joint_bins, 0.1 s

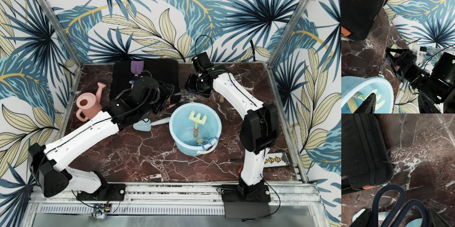R joints 26 110 99 -52 -1 42, 428 -99 171, 40 21 -89, -23 -92 -32, 70. L joints -47 79 74 -25 -10 -83, 317 17 302, 71 -49 -51, 29 -46 84, 55. Camera -141 -10 940, 50 2 -87, 1 -100 -2

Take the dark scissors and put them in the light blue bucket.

128 126 129 129 128 128 148 128 128 128 128 128 128 154
